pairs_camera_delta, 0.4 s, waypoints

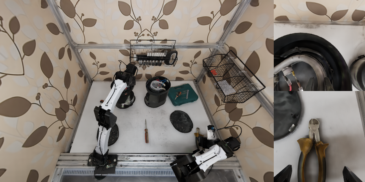R 477 343 793, 12 10 99, 99 11 -13, 77. L -64 -71 889, -5 1 100, 100 -3 5, 15. Camera 909, -2 -61 -79

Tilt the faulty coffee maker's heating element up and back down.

R: position x=-4 y=-4 z=+4 rotation rx=+2.5 ry=-1.1 rz=-0.6 grip=+1 | L: position x=-2 y=+7 z=-2 rotation rx=-1.5 ry=-1.5 rz=-1.8 grip=-15
